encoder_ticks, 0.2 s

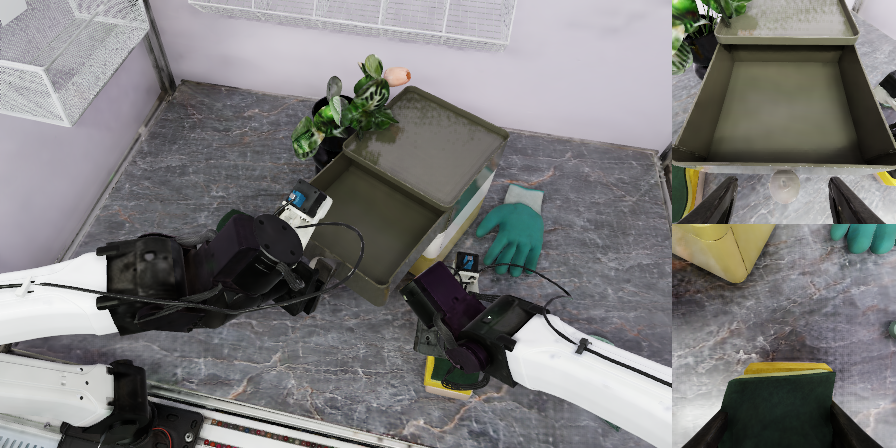R joints 52 77 42 -37 23 46, 220 -135 64, 49 -1 -87, 2 -100 3, 59. L joints -62 58 51 -32 -29 -21, 214 76 222, 74 -36 -57, -45 -90 -1, 61. Camera -114 -21 765, 57 12 -81, 21 -98 1
2642,2924,2531,1627,2314,2570,59,1345,2710,2625,1683,1718,1806,61

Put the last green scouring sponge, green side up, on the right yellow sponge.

2642,2924,2531,1627,2314,2570,80,1350,2707,2599,1731,1725,1815,60
